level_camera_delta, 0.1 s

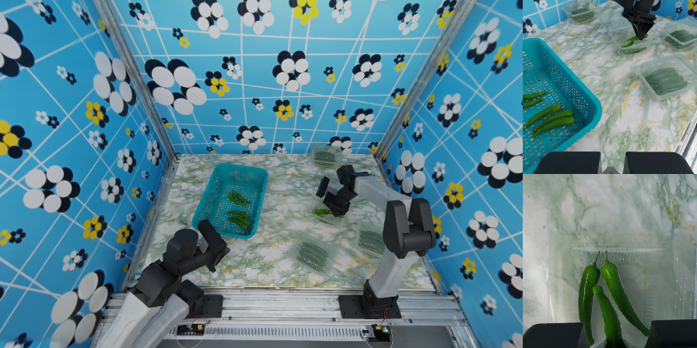R 323 830 465, -27 96 11, 43 2 90, 14. L -119 701 255, 66 52 54, 63 1 -77, 0. Camera 875, -1 77 64, 100 1 0

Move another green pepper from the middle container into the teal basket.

R489443498503500502495 L500500500500500500500
